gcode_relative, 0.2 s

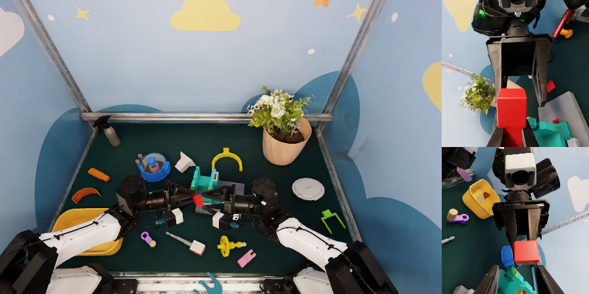R 215 -22 224, 14 99 -9, 54 0 84, 43. L 231 17 225, 14 -99 -6, -49 -2 -87, 17. Camera -117 -63 898, 63 0 -77, 0 -100 0

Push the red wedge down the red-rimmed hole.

T1 G91 G1 X-1.7 Y-5.9 Z-0.9 A-0.2 B0.2 C-0.1 S43.7
T2 G91 G1 X0.2 Y0.3 Z0.6 A0.0 B0.0 C0.0 S0.0
